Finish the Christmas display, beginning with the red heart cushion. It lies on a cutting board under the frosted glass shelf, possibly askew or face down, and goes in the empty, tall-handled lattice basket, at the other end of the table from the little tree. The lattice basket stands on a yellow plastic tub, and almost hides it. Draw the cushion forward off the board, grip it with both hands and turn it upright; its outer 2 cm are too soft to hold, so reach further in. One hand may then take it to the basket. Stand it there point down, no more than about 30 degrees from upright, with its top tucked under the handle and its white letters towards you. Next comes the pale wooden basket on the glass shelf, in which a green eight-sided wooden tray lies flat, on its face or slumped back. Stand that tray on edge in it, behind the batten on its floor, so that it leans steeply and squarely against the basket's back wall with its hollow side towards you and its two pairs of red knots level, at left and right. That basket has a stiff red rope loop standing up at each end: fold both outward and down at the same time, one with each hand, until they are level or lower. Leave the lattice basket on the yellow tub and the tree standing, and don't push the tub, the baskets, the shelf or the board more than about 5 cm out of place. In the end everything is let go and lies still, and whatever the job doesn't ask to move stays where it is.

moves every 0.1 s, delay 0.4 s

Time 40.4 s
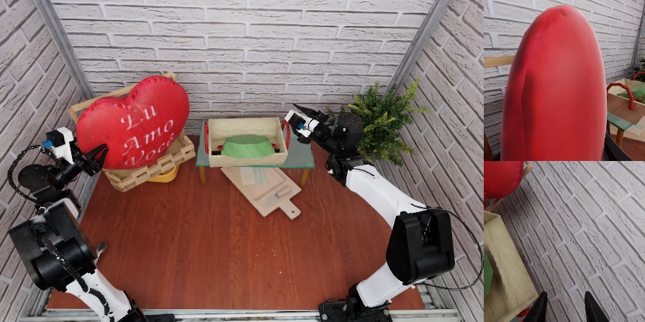C551 R545634409438498579549421537036 L408646386554485583584501445064

L494512505496502496490
L494513506495502496490
L494514506495502496490
L495513505495502496490
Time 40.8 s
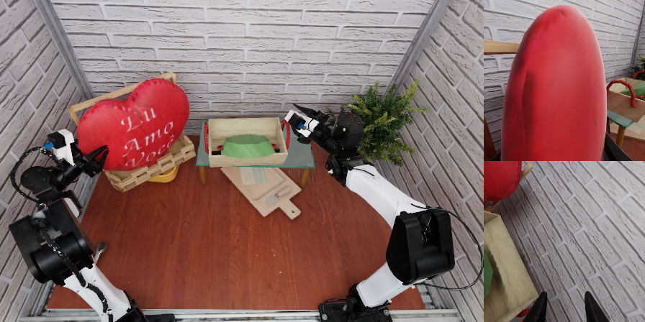C551 R545634409438498579549421537036 L407649388555485582583499445064

L495511505495501496490
L496509504496501496490
L496508503496501496490
L496507503496501497490
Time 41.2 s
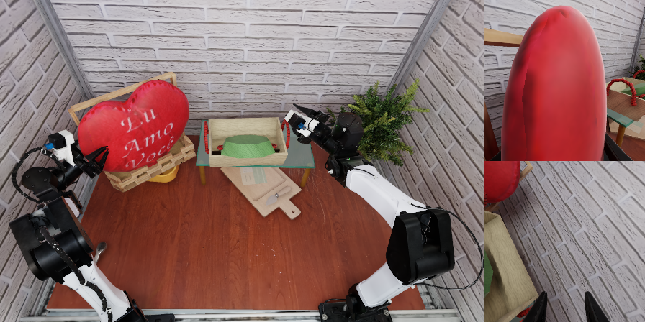C551 R545634409438498579549421537036 L406651389555485582583497444064

L496508503496501497490
L496507503497501497490
L497506502497501497490
L498504501498501498490
L499503500
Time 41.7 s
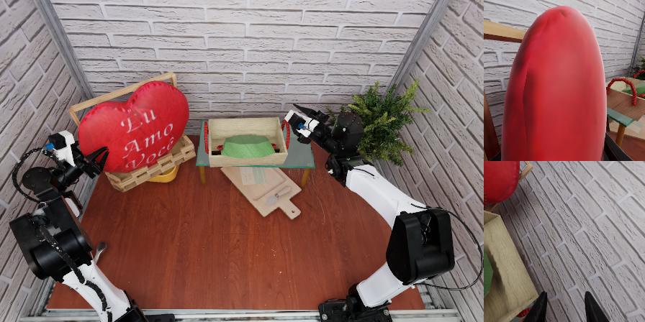C551 R545634409438498579549421537036 L406652389555486583583496444064

hold
hold
hold
hold
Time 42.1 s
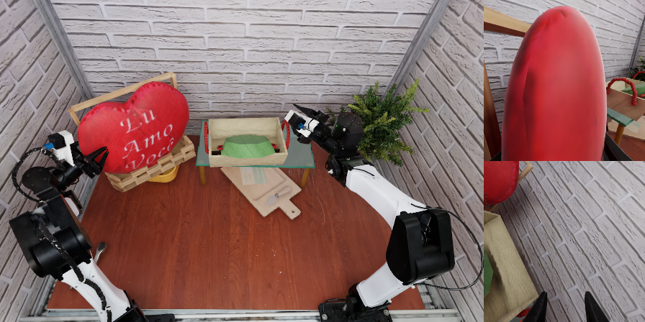C551 R545634409438498579549421537036 L405653390555486582582493444064

L503501497500500500518
L505502495500500500518
L505502495500500500516
L505502495
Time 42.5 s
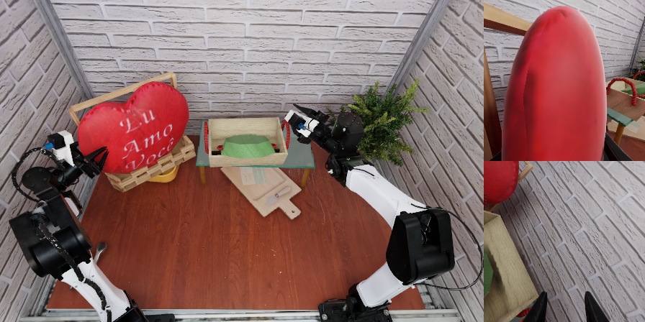C551 R545634409438498579549421537036 L405654390555486583582492444064

L499490492500498501500
L492479488500495501500
L487469485500493501500
L485462483501492501500
